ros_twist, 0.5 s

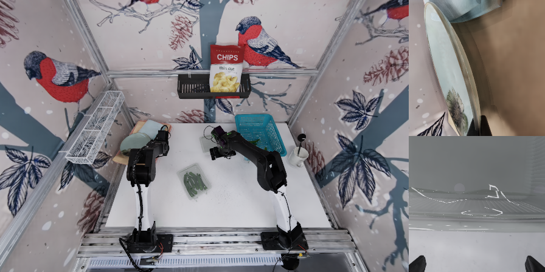R 435 -48 54, 24 6 -97, 23 -97 0, 90. L 506 418 30, 34 76 -55, -27 -48 -84, 3. Camera -107 60 898, 64 -1 -77, -2 -100 0

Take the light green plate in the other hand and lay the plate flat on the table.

right_twist: {linear: {x: 0.000, y: 0.000, z: 0.000}, angular: {x: 0.00, y: 0.00, z: 0.00}}
right_gripper: {position: 0.090}
left_twist: {linear: {x: -0.084, y: -0.043, z: 0.092}, angular: {x: 0.00, y: -0.01, z: -0.26}}
left_gripper: {position: 0.000}
